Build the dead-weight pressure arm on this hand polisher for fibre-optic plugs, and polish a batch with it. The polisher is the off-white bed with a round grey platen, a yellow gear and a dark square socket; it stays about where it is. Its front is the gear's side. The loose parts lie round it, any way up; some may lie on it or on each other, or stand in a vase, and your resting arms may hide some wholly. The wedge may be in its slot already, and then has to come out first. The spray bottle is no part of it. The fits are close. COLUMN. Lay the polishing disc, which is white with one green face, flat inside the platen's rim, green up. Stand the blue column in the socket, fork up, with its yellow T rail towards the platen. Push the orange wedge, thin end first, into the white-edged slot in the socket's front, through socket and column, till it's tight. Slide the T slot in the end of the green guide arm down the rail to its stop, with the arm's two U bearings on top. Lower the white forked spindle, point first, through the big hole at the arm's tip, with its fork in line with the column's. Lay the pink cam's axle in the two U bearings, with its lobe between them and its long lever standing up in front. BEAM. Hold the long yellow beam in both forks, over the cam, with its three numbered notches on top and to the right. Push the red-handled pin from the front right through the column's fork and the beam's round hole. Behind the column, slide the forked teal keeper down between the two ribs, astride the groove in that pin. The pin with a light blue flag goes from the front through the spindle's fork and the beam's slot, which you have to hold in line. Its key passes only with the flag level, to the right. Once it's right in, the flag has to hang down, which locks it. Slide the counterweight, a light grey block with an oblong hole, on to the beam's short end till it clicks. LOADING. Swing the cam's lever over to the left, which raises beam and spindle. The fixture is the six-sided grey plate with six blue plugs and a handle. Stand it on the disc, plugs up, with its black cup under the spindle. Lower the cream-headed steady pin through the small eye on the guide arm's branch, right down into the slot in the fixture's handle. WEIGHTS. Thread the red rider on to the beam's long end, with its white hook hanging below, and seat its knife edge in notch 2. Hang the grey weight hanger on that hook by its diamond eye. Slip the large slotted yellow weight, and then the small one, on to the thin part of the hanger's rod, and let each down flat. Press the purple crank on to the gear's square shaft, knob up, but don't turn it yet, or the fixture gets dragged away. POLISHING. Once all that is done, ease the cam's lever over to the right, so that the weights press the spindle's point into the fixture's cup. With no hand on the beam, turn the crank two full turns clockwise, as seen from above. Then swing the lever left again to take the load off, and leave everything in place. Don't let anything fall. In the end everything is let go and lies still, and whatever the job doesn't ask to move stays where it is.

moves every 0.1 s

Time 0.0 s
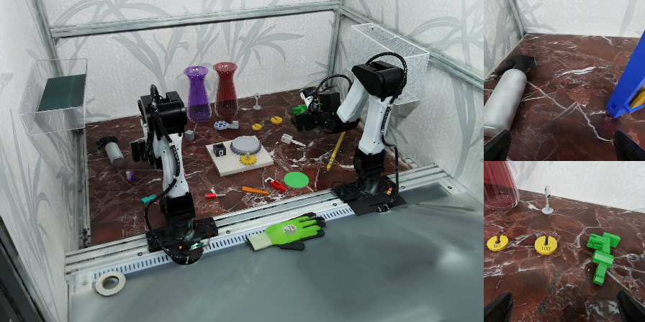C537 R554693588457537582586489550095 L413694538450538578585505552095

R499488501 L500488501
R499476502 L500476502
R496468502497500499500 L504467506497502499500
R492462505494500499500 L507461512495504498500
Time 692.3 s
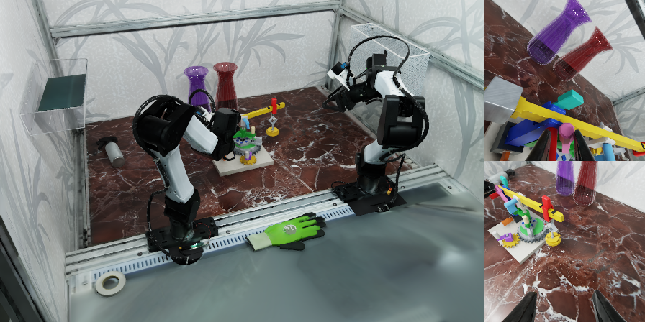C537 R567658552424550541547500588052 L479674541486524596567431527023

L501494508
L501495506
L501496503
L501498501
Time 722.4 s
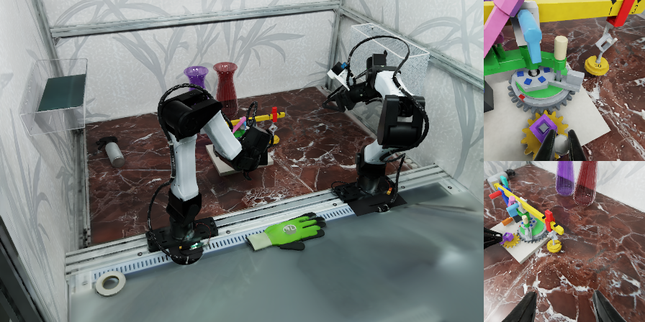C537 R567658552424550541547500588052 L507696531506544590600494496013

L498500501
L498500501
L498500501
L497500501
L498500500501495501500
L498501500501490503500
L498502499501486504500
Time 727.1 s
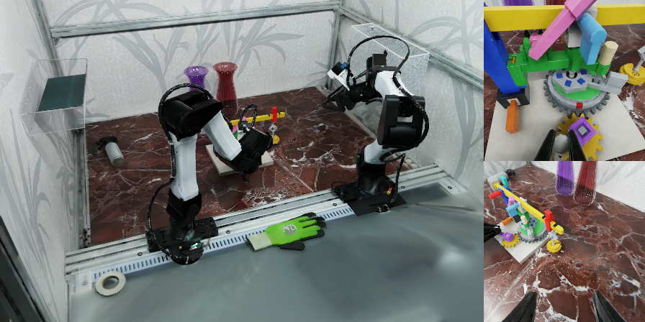C537 R567658552424550541547500588052 L497696531488541590599498514013

L492500510499503501500
L493500510499503501500
L494500511
L496500513
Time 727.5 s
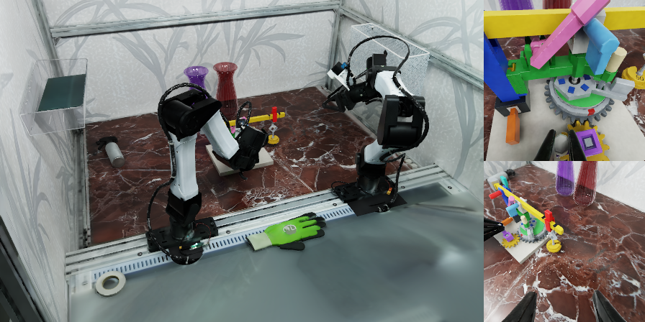C537 R567658552424550541547500588052 L496696534490542590599498512013

L497500515
L499500516
L501499516
L503500515
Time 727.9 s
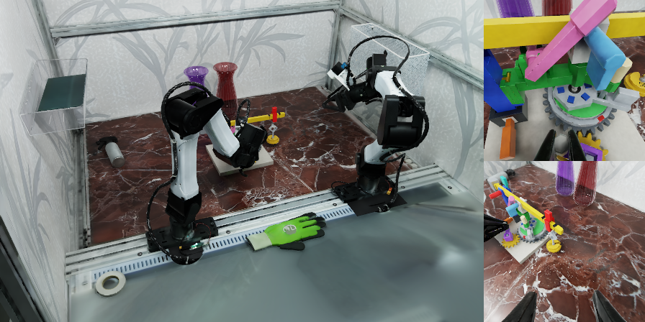C537 R567658552424550541547500588052 L496696537489542590599498513013

L505500515
L508499513
L511499512
L512500510
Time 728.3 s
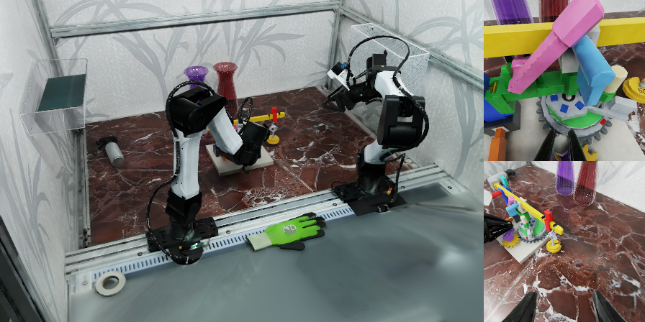C537 R567658552424550541547500588052 L498696541488542590599499513013

L514500509
L515500506
L516500505
L517500503
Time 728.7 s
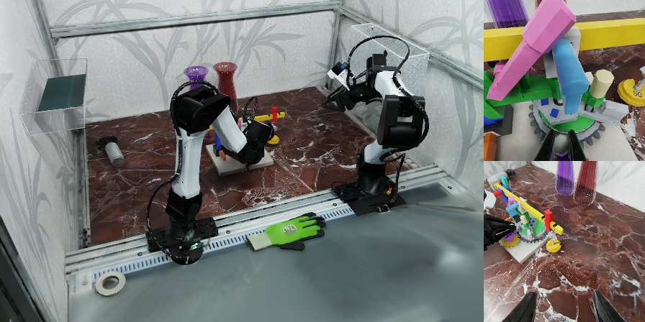C537 R567658552424550541547500588052 L500696542487542590599501514013

L518500501500503498500
L519500499500503498500
L521500496500504497500
L523500494499504497500
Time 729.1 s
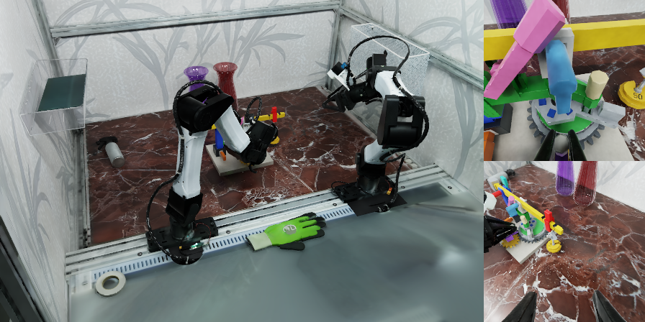C537 R567658552424550541547500588052 L501696542483540590598502517013

L525500491499506497500
L526500487498507497500
L528501484498508496500
L529501481498509496500
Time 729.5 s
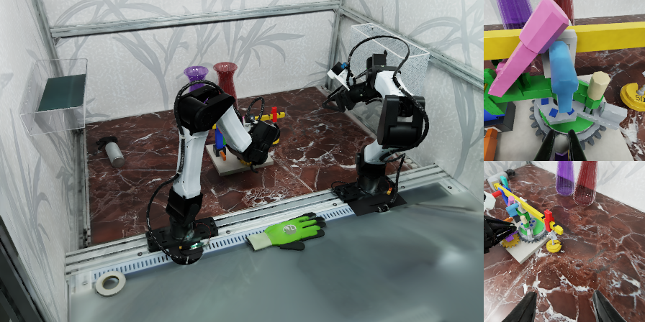C537 R567658552424550541547500588052 L501696542480540590598502521013

L529502477498509496500
L528502474498510497500
L527502471498511497500
L526502474497511497500
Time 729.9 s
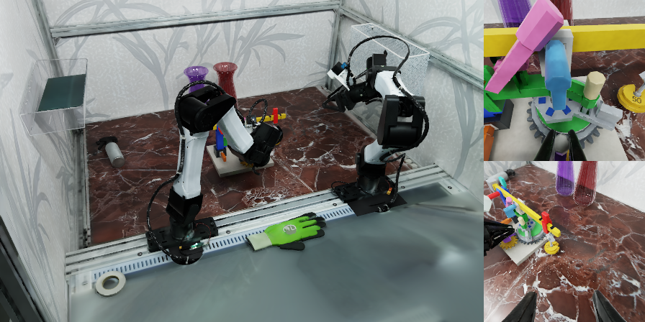C537 R567658552424550541547500588052 L504696540482539590598500520013

L520502474497510498500
L509502476497507500500
L496502484497503501500
L493501489
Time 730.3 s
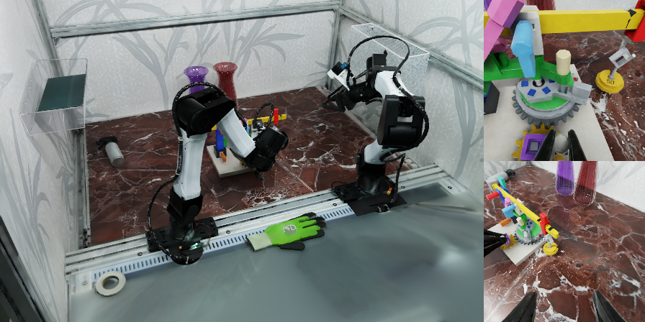C537 R567658552424550541547500588052 L509696533490541591599498512013

L491501489
L489502490
L489502492
L490502495
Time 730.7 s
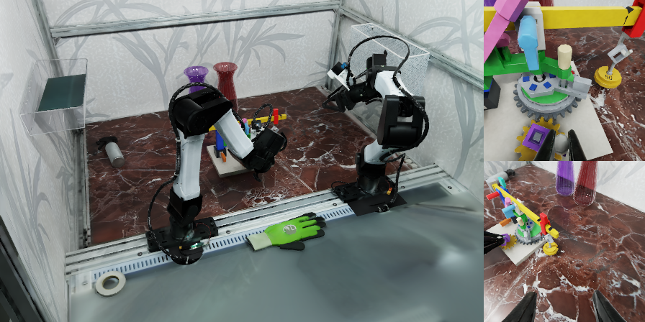C537 R567658552424550541547500588052 L509696531492541591599497511013

L490501496
L490501497
L490501497
L490501497
L491502497
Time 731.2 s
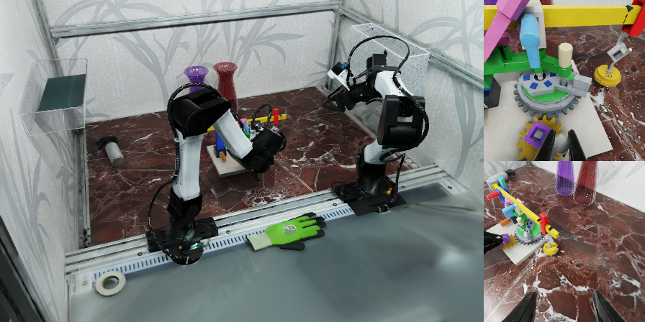C537 R567658552424550541547500588052 L509696531493542590599496510013

L492502499500498503500
L492501500500498503500
L492501500500498503500
L493501500500498503500
